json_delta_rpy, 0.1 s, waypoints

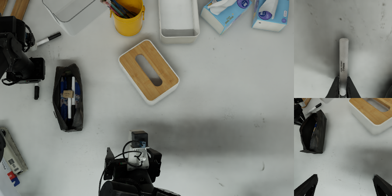R 189 42 125, 68 28 -68, 11 -95 -28, 88. L 415 335 15, -2 0 -100, 7 -100 0, 10. Camera 153 6 868, 23 -2 -97, 0 -100 2

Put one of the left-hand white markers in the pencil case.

{"right": {"position": {"x": -0.5, "y": 0.7, "z": 0.4}, "rotation": {"roll": -0.6, "pitch": 0.4, "yaw": -0.2}, "grip": 1.00}, "left": {"position": {"x": -10.0, "y": -20.0, "z": 70.0}, "rotation": {"roll": 0.3, "pitch": -4.9, "yaw": 1.3}, "grip": 0.06}}
